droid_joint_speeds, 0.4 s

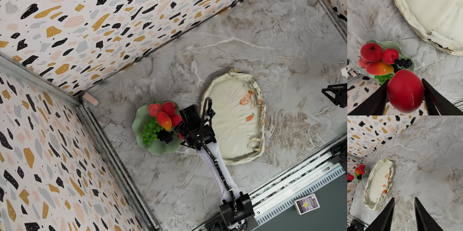R joints -4 49 38 -35 -24 20, 261 -260 172, 68 34 -64, -4 -86 -50, 38. L joints -7 108 96 -68 -8 68, 393 287 142, 18 10 -98, -94 -27 -21, 60. Camera 335 385 1430, 11 -7 -99, -50 -86 0

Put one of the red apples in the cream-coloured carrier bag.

[0.00, 0.00, 0.00, 0.00, 0.00, 0.00, 0.58, -0.25, -0.16, -0.28, 0.05, 0.12, -0.68, 0.37]
